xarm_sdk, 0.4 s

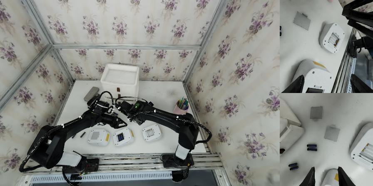R 252 -64 164, 47 -18 -87, -73 -63 -27, 35. L 219 46 128, -3 -85 -53, -62 -40 68, 70. Camera -145 -16 882, 64 -7 -77, -6 -100 3
right.set_servo_cartesian([252.2, -64.4, 164.5, -162.8, -25.0, -56.8])
right.set_gripper_position(311)
left.set_servo_cartesian([219.5, 45.6, 127.7, 128.1, -30.8, -24.1])
left.set_gripper_position(626)

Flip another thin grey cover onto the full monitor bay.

right.set_servo_cartesian([333.1, -77.3, 136.6, -171.1, -24.7, -66.9])
right.set_gripper_position(320)
left.set_servo_cartesian([252.0, 31.3, 188.5, 94.4, -15.6, 5.9])
